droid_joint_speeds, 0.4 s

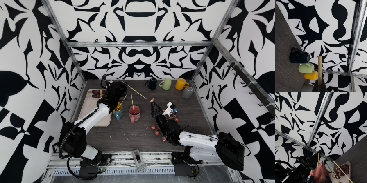R joints 57 68 24 57 36 56, 269 -73 283, 92 34 18, 31 -37 -88, 16. L joints -26 86 63 9 -7 -86, 444 108 279, 91 -33 -26, 21 -18 96, 3. Camera -128 41 909, 62 -2 -78, -2 -100 1

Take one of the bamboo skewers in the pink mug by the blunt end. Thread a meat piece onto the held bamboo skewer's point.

[0.02, 0.14, 0.07, 0.06, 0.02, -0.01, 0.86, 0.00, 0.00, 0.00, 0.00, 0.00, 0.00, 1.00]
